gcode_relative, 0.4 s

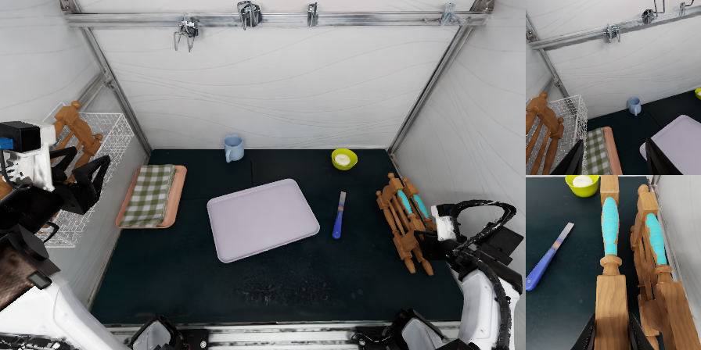R 241 -414 158, 76 1 -65, 1 -100 -1, 26. L 233 362 499, 98 -19 -12, -21 -96 -18, 57. Camera -58 59 795, 64 -1 -77, -2 -100 0

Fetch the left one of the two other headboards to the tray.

T1 G91 G1 X14.0 Y37.5 Z20.2 A-0.1 B-1.6 C9.9 S0.0
T2 G91 G1 X8.3 Y-37.6 Z-16.3 A0.6 B0.0 C-6.2 S58.0
